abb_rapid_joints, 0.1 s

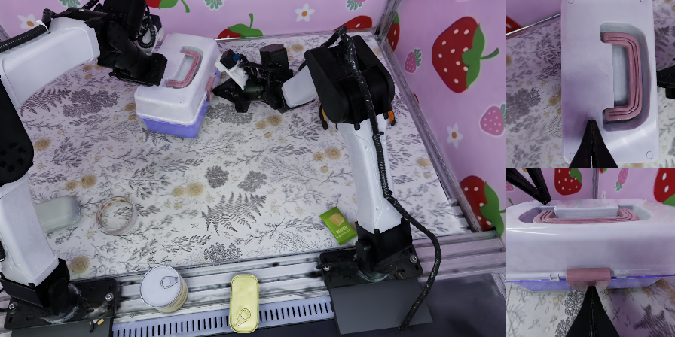R joints 17 133 74 31 -48 -21, 482 -28 57, 36 88 -32, 93 -38 -1, 0. L joints -23 115 98 -45 -1 -1, 457 113 143, 43 -17 -89, -37 -93 0, 0. Camera -132 -45 697, 50 -6 -86, -12 -99 0
T_ROB_R: MoveAbsJ [17.3,133.2,74.1,30.7,-48.2,-20.8], vmax, fine, tool0;
T_ROB_R: g_MoveTo 0.0;
T_ROB_L: MoveAbsJ [-23.0,114.8,98.4,-45.3,-0.6,-1.3], vmax, fine, tool0;
T_ROB_L: g_MoveTo 0.0;

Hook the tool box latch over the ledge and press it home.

T_ROB_R: MoveAbsJ [16.1,132.4,72.9,30.8,-49.8,-21.7], vmax, fine, tool0;
T_ROB_L: MoveAbsJ [-23.2,115.5,98.3,-46.8,-0.1,-1.3], vmax, fine, tool0;
